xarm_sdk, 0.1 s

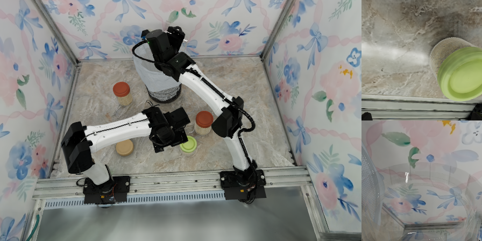R 497 -22 370, 94 -26 -22, 12 -35 93, 83. L 132 5 124, 1 -19 -98, 26 -95 19, 92. Camera -181 -6 938, 47 -3 -88, -5 -100 1
right.set_servo_cartesian([497.3, -21.5, 370.0, 103.4, -17.4, 70.2])
right.set_gripper_position(750)
left.set_servo_cartesian([131.8, 4.6, 123.6, 169.1, 2.2, 14.8])
left.set_gripper_position(837)

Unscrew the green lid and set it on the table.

right.set_servo_cartesian([495.4, -23.5, 375.1, 103.3, -17.6, 70.2])
right.set_gripper_position(636)
left.set_servo_cartesian([135.9, -3.7, 125.5, 168.9, -0.4, 15.6])
left.set_gripper_position(850)
